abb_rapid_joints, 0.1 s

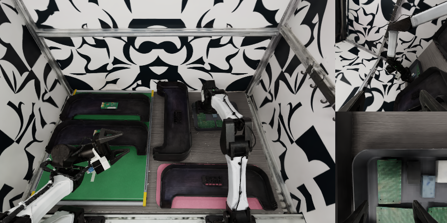R joints 6 136 117 -49 1 3, 551 -254 65, 38 2 -93, 4 -100 -1, 62. L joints -8 62 22 62 66 44, 227 112 296, 23 -96 13, -41 -22 -89, 72. Camera -104 -43 911, 61 -1 -79, -1 -100 1
T_ROB_R: MoveAbsJ [6.1,135.8,116.6,-48.7,0.8,3.4], vmax, fine, tool0;
T_ROB_R: g_MoveTo 61.8;
T_ROB_L: MoveAbsJ [-7.6,61.7,21.9,62.1,65.8,44.3], vmax, fine, tool0;
T_ROB_L: g_MoveTo 72.0;

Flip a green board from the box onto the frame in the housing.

T_ROB_R: MoveAbsJ [6.2,136.5,113.5,-45.4,0.7,3.6], vmax, fine, tool0;
T_ROB_R: g_MoveTo 62.2;
T_ROB_L: g_MoveTo 72.1;
